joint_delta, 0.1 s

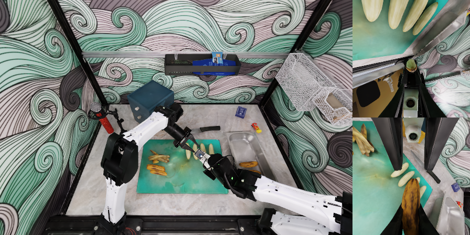R joints 52 71 35 -8 26 -14, 262 -88 122, 75 24 -61, 60 -64 48, 25. L joints -30 119 103 -67 56 -62, 293 -27 173, -36 -75 -56, 59 -65 48, 29. Camera -58 58 799, 65 0 -76, 0 -100 0

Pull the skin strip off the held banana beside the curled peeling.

R500500500500500500499 L469500463568497438501
